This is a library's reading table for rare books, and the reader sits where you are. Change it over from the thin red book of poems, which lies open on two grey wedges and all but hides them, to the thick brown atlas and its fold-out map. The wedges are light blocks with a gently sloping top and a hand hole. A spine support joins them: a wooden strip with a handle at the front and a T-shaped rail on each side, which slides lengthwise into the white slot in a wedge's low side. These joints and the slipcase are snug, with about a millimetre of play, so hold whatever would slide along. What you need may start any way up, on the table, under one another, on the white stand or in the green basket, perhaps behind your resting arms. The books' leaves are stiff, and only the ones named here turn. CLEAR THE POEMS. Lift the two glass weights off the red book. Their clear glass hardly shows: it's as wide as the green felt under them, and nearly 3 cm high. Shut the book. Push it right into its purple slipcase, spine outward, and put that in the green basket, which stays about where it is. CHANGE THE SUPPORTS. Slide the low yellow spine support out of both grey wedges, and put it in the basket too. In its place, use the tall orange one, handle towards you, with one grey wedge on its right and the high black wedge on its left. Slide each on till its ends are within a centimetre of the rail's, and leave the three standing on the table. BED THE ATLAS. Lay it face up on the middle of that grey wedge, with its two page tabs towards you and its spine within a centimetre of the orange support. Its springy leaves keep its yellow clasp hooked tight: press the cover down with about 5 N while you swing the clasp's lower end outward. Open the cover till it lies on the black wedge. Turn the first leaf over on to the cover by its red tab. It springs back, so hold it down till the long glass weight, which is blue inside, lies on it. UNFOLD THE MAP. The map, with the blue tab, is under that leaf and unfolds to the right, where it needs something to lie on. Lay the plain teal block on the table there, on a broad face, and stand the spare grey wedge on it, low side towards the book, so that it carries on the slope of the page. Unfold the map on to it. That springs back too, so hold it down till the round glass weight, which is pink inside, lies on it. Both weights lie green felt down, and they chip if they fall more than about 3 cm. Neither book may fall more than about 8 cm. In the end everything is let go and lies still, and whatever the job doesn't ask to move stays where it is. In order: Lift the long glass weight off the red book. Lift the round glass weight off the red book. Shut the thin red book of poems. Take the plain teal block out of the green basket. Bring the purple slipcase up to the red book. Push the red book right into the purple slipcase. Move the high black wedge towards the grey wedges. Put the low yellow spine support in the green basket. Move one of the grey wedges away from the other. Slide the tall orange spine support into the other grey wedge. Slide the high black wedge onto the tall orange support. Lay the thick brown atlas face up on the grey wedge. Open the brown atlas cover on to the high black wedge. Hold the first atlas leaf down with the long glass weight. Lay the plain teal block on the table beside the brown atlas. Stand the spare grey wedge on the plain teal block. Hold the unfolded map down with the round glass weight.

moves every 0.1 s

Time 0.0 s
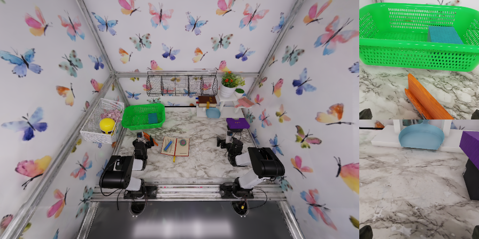C550 R585705372491535593600499510095 L431697368482529594598497519096

R500500496494500500500 L500501496492500500500
R500499493489500500500 L500502491485500501500
R500482495491500500500 L504487490484502502495
R500468499495500500500 L507478490486503502495
R500466501498500500500 L514485485482506504493
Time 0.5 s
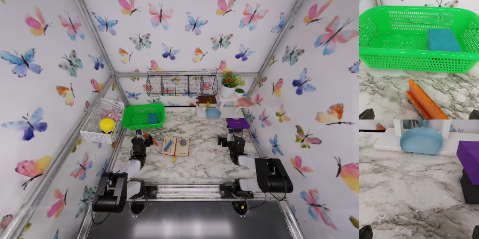C550 R585696372491537592600500510095 L432689367483535592598500518090

R500470500498500500500 L519494480479509506495
R500476501500500500500 L528505474474513509493
R500477502502500500500 L533509470472515511495
R500484502 L539514467470518513489
R501488503 L539515465469518514491
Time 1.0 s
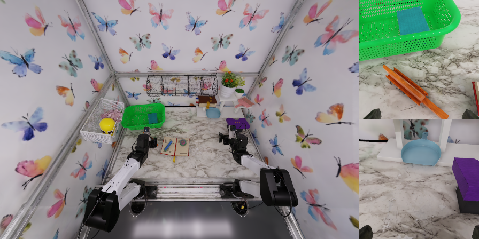C550 R585689372491536593600499510095 L447686360498556583599511495077

R501490503 L539516465469518515487
R500490503 L538515465469518515492
R500489503 L538515466470518515488
R500488504 L537514467471518515491
R500489503 L533511472475516513489
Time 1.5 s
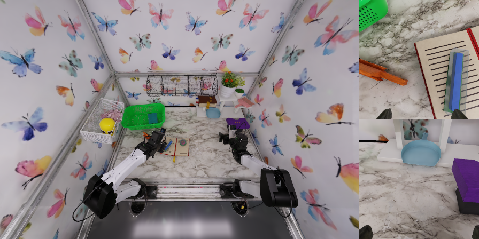C550 R585687372491536593600499510095 L467689351507581558590519462057

R500493502 L530509477478514511494
L523507483485510508494
L519505489490508505500
L509503493494504503500
L503500496496502502500
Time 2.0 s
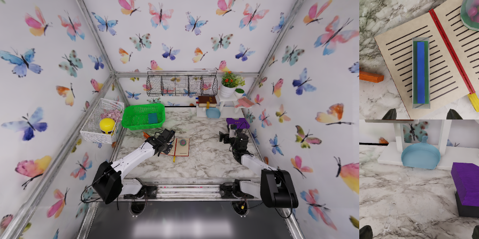C550 R585686372491535593600499510095 L476692346507589544583519448050

L500497497
L500497498
L500497498
L500497498
L500498499
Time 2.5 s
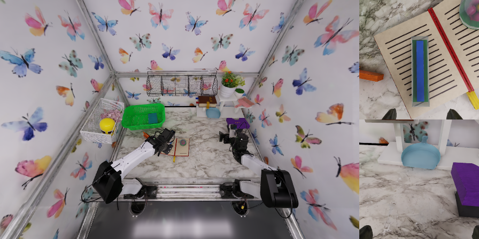C550 R585686372491535593600499510095 L476692346507590543583519448050

hold
hold
hold
hold
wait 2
L505500509502499499500
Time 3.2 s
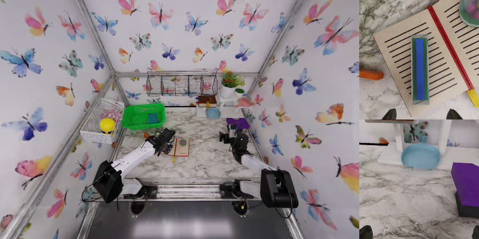C550 R585686372491535593600499510095 L476692346506590542583519447050

L509501517504498498500
L507505517502498499500
L503507513501498500500
L501504509
L502501508503498498500
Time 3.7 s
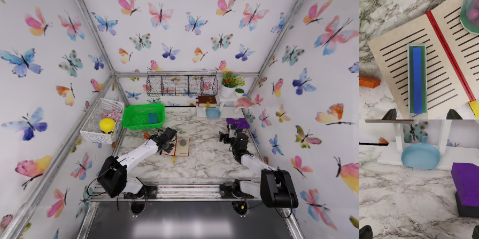C550 R585686372491535593600499510095 L478695349505591541583519447050

L503504511504499497500
L503509514504499497500
L502515513503499498500
L499520511
L497520509
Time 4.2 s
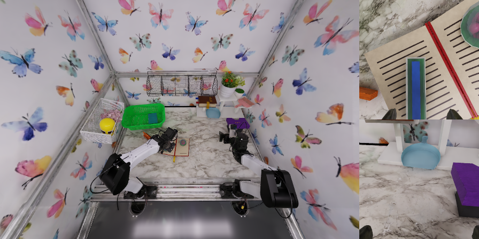C550 R585686372491535593600499510095 L480698352508590544583519447050

L497518509
L497513507
L496513506
L496513506
L495515505499498500500
